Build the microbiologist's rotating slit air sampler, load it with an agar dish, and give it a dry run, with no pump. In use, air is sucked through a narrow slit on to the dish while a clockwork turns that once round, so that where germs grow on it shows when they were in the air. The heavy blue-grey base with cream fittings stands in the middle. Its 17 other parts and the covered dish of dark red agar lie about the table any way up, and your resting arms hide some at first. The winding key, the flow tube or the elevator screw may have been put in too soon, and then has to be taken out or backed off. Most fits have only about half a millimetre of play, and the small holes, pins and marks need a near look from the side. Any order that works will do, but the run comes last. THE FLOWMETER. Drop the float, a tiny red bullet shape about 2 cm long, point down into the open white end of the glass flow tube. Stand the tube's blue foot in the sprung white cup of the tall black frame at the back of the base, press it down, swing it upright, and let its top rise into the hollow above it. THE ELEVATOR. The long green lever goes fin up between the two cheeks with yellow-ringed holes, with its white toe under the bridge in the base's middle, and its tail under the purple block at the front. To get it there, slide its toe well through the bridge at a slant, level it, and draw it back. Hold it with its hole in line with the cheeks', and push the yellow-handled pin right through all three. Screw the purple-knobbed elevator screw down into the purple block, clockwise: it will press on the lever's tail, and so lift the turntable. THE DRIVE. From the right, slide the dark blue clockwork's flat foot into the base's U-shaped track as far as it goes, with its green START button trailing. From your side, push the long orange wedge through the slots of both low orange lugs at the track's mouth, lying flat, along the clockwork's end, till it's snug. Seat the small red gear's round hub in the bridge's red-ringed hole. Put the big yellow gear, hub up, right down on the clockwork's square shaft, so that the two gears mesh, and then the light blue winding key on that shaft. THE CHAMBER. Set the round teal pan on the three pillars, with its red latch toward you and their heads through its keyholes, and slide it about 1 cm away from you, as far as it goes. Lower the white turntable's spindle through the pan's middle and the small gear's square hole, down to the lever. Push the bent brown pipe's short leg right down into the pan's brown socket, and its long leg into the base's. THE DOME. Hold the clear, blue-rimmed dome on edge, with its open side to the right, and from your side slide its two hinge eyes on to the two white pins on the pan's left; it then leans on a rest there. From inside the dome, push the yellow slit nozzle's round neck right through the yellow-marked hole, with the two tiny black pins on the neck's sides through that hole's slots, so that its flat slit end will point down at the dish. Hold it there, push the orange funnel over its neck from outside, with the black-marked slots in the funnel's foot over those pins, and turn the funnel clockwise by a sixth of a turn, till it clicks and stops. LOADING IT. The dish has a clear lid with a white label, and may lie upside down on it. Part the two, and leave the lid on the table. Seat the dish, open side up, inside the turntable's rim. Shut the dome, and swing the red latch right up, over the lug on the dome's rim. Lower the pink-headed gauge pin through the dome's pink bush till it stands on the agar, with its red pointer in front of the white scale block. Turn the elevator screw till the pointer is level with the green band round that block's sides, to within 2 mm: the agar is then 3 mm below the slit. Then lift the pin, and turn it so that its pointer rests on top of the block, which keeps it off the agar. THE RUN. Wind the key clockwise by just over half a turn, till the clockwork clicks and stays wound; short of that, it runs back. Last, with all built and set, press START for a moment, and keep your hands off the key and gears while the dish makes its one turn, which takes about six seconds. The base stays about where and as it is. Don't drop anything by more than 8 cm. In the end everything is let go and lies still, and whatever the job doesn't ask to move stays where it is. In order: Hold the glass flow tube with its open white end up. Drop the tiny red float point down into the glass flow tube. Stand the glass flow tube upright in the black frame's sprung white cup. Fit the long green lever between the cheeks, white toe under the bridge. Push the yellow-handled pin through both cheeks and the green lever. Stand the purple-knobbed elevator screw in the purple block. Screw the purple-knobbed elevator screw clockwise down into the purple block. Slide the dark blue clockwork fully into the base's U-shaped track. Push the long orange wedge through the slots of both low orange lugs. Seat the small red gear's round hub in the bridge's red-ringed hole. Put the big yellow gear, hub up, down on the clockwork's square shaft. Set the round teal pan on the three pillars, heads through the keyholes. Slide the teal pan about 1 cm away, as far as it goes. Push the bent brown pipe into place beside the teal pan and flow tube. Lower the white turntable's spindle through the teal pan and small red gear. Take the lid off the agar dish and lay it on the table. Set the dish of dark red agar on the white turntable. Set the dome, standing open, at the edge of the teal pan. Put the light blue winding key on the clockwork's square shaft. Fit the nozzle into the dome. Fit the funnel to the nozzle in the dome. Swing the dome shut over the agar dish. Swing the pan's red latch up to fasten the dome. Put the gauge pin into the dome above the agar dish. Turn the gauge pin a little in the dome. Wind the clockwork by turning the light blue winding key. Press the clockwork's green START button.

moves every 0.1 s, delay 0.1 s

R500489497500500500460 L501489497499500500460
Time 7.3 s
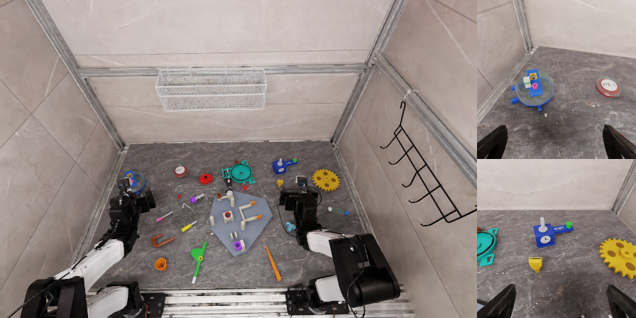C550 R559696369506532594600497494093 L400689363476537590597501525093

R499479495499500500460 L502477494499501500460
R498466490497500500472 L506463489496501500471
R497459487494500500491 L509454486493502499491
R496462482488500500500 L515460479486504499495
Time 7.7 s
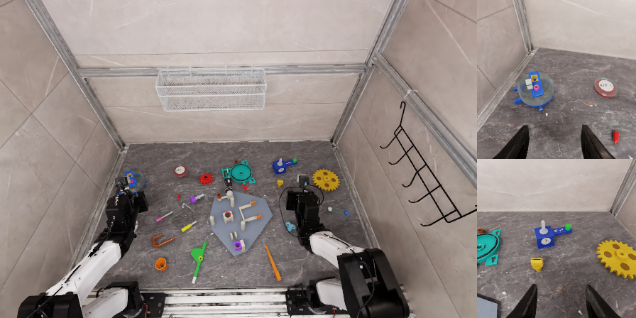C550 R559689367506533594600498495047 L401682361477538590597501524048

R497472477482500499500 L516473472478504499500
R497483471475500499500 L520486465471505499500
R498488466471500498500 L522491460466505499500
R497489461469500498500 L524492455464506499500
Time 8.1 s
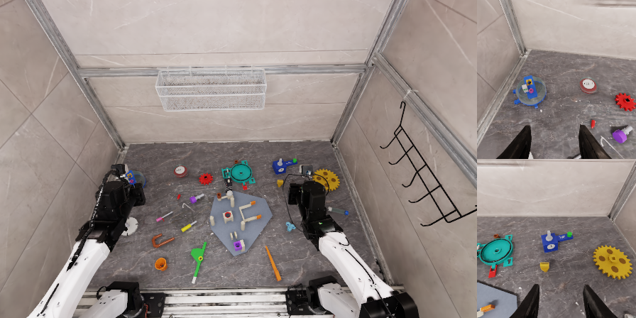C550 R557673363503542591600498497045 L408666356485549586599502516046

R496488457467500498500 L524494452461506500500
R496486452465501498500 L523496450460506500500
R498485450464501498500 L522496448460505500500
R499488448463501497500 L517498451465504500500
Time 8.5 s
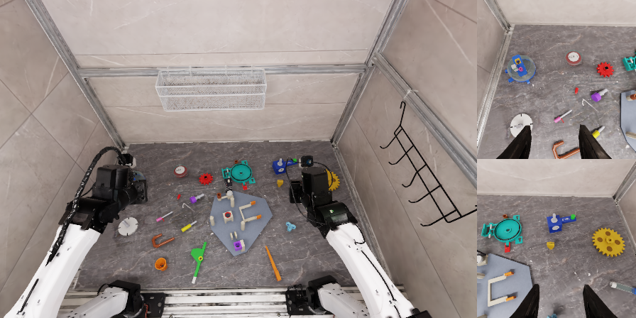C550 R554663354501563578600498500045 L418657348493573568600505505046

R500490446462501497500 L513500454470503501500
R499494450466500497500 L504505464479501501500
R500496456471500497500 L499506474486500501500
R502503465479500498500 L497505483491499501500
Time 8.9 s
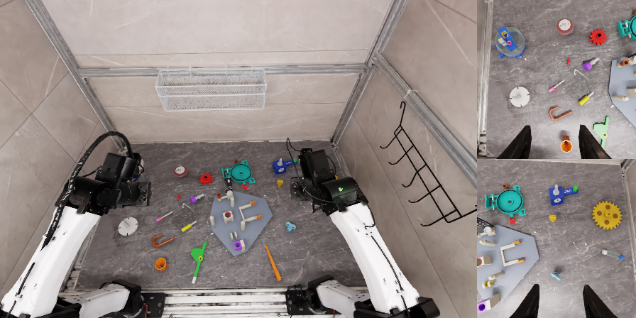C550 R552655344502582557600496501045 L423655339496587549600505499046

R502505475486501499500 L498502489495499501500
R502504484492501499500 L499500493497499500500
R501501491495500500500 L498499495
R500499495 L499498497
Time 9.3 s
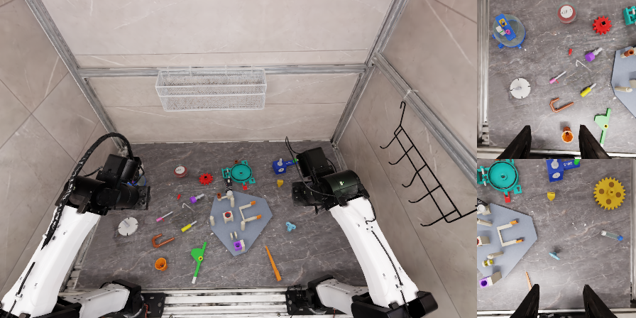C550 R553656337504589545600495502045 L423657336495589544600506500046

R499498497 L499498498
R500498498
hold
hold
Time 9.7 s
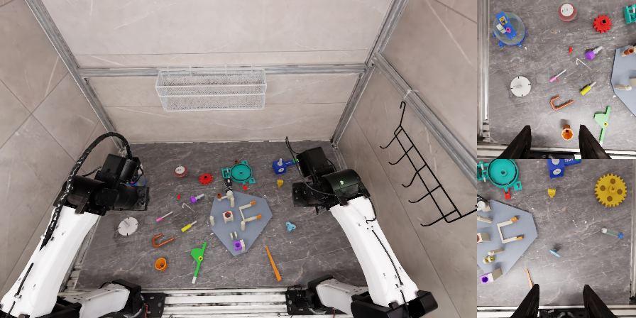C550 R552656336503590543600495502045 L423656335495590544600506500046

hold
hold
hold
R507501513500489491491
R514503524500477482491
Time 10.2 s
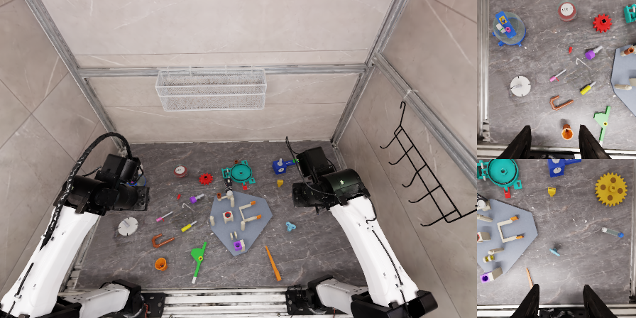C550 R552656336503590543600495503043 L423656335495590544600506500046

R527517531495469474500
R538529533493465470500
R547541530488464469500
R551550526483463470500
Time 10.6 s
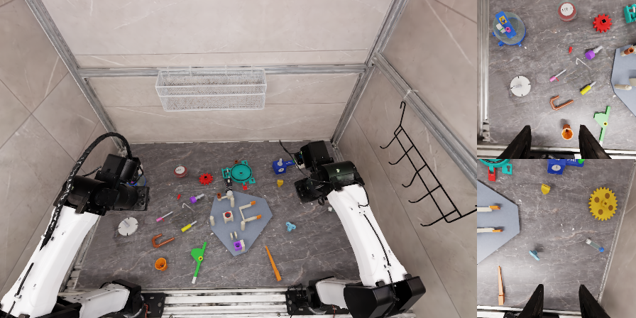C550 R560662344512592538593476528036 L423656335495590544600506500046

R552553524480462472500
R552555523477462475500
R552555520475461478500
R552556518473460481500
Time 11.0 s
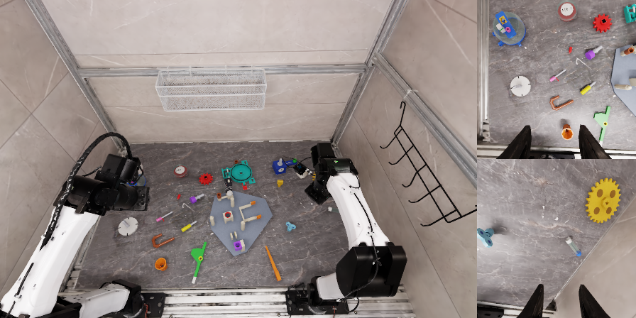C550 R576679351524594523571467562036 L423656335495590544600506500046

R552557514471461485500
R551557511469461489500
R548554514474469492500
R545548519480476495500
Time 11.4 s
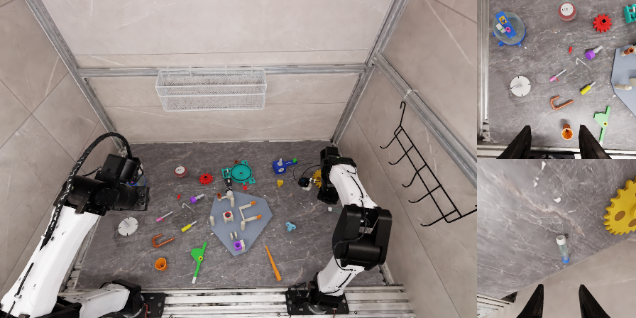C550 R592698355531595503543483589036 L423656335495590544600506500046

R533537511487484497500
R522531498489491499500
R510519491492494499500
R505512490494496499500
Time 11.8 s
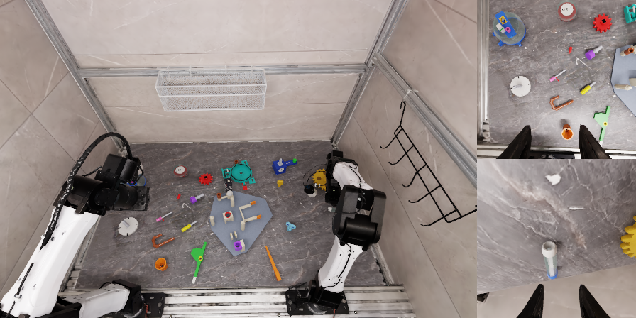C550 R602710360533594496530494595036 L423656335495590544600506500046

R502509490494497500500
R501508489494498500500
R501508489494498500500
R501508489494499500500
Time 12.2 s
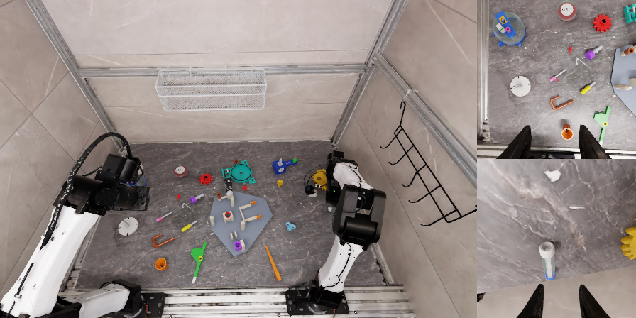C550 R603711360533594496529494596036 L423656335495590544600506500046

R501508489495499500500
R501506491496500500500
R500503494
R500500498
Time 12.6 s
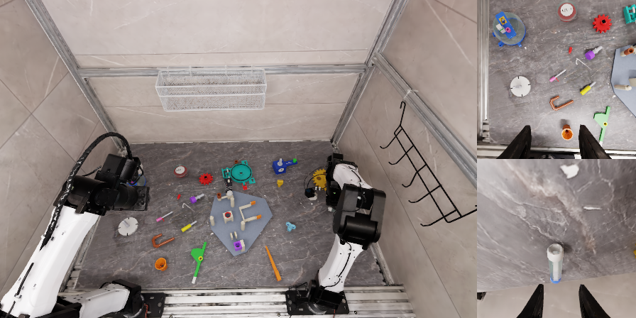C550 R603713358533594493528498596036 L423656335495590544600506500045

hold
hold
hold
hold
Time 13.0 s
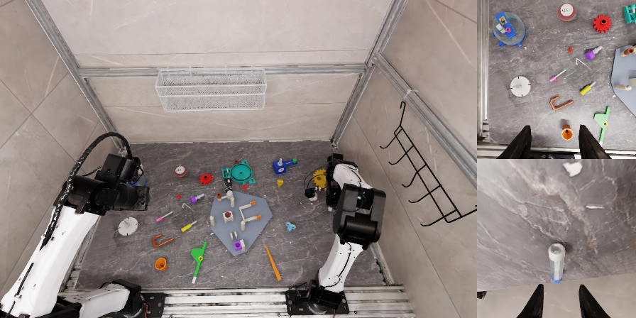C550 R603713357533594492528498596036 L423656335495590544600506500045

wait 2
R501506499
R503513497500499501500
R503512498
R505513501
R505512505503500501500
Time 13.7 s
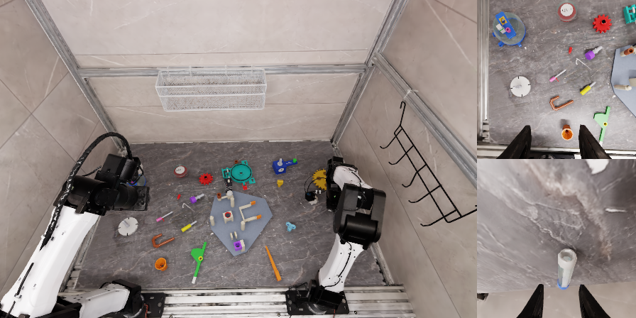C550 R604716355533594489528501596036 L423656335495590544600506500045

R504512505503500501500
R504512504503500501500
R502510505503499501500
R502509505503499501500
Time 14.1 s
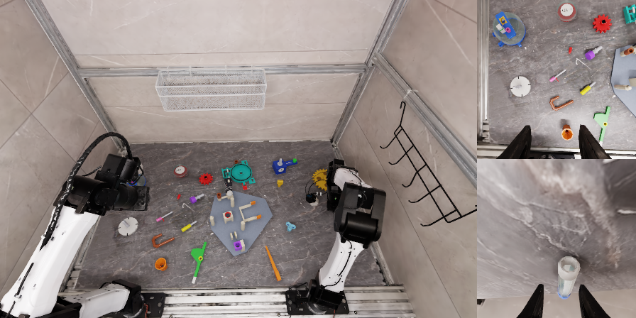C550 R605719354533594489528501596036 L423656335495590544600506500045

R502509506503499501500
R503510505503499501500
R502508505503499501500
R501505505503500501500
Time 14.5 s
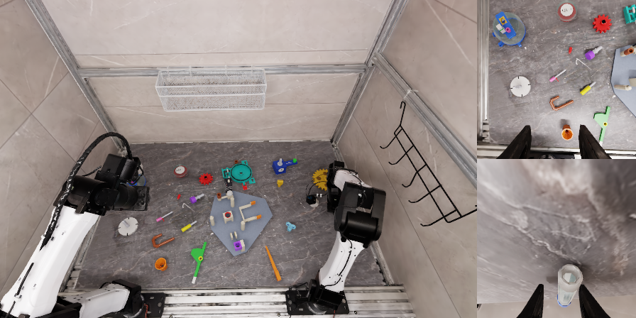C550 R606722354533594490528501596036 L423656335495590544600506500045

R500502506503500501500
R499502506503500501500
R499502505
R499502505
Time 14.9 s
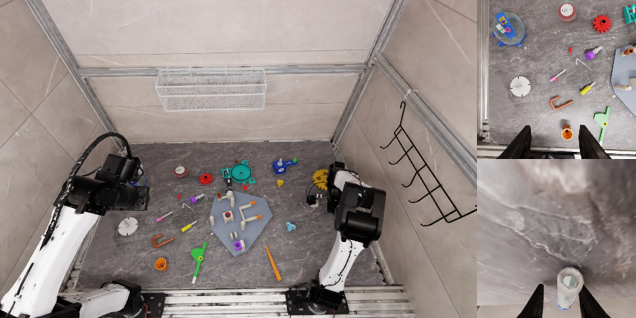C550 R606722354533594490528500596036 L423656335495590544600506500045

R499501504
R499501503
hold
hold
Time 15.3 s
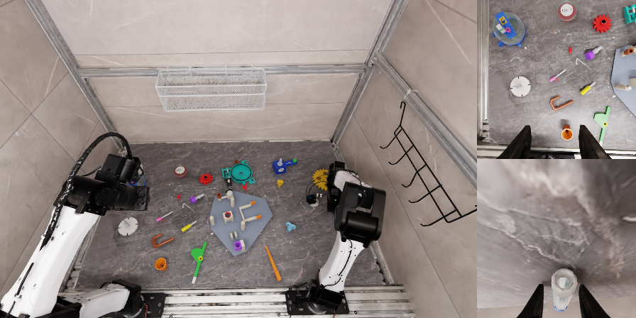C550 R606722355533594492528499596036 L423656335495590544600506500045

hold
hold
R500500500500500500473
R500499500500500500473
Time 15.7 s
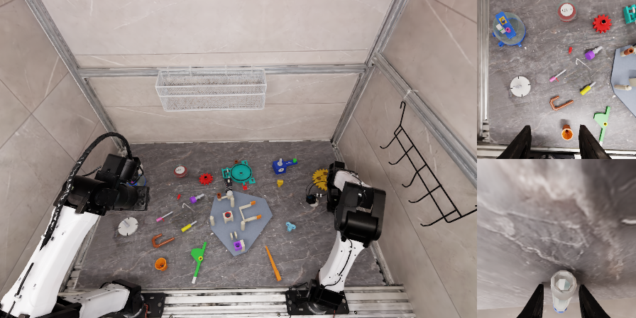C550 R606723356532594492528499596029 L423656335495590544600506500045

R500499500500500500487
R500499500500500500493
R500499500500500500493
R500500500500500500493
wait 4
R495492499501503503490
R490485499502506506490
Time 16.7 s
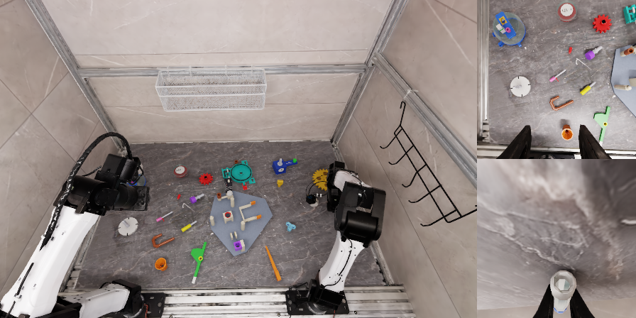C550 R606723356532594492528499596017 L423656335495590544600506500045

R485475514515513511490
R483466530527520515490
R483461539537526517490
R484458545542529518490
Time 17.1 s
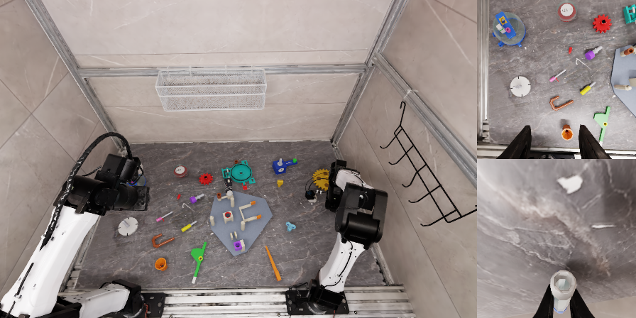C550 R602720358522598498539493592017 L423656335495590544600506500045

R484461544544530519490
R483466541544530520490
R482470537541528520490
R483469536540527519490
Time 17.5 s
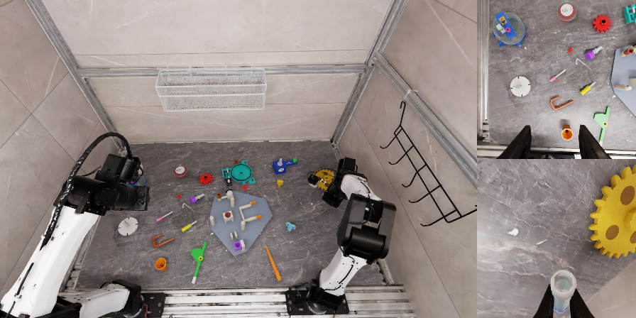C550 R597713366509595529566472570017 L423656335495590544600506500045

R485468534537524516490
R487468533535522515490
R490467532533519513490
R490466533533517512490
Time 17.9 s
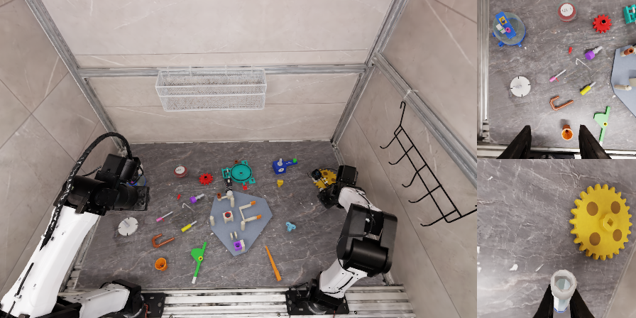C550 R593711369505586551585469543017 L423656335495590544600506500045

R490467529530515510490
R490468527528514509490
R492467526527513508490
R494466525526512507490
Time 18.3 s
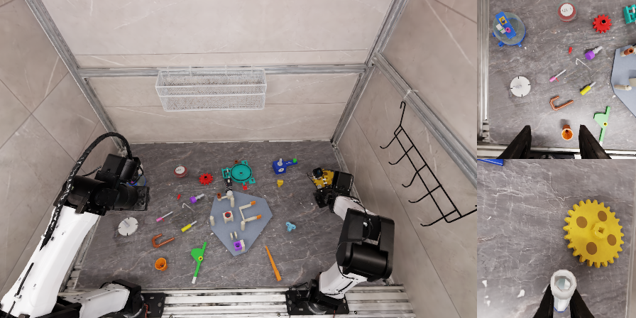C550 R590710373506576564593473524017 L423656335495590544600506500045

R496465525526512506490
R497464524526513506490
R497464523526513505490
R498464522526513505490
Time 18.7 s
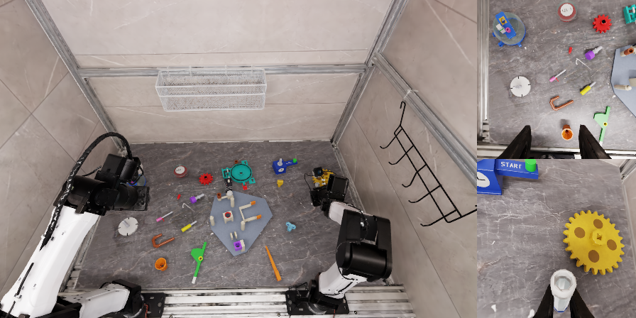C550 R587710376508568573597478511017 L423656335495590544600506500045

R498464521526513505490
R498465521526513506490
R498467520525513506490
R499470519524513506490
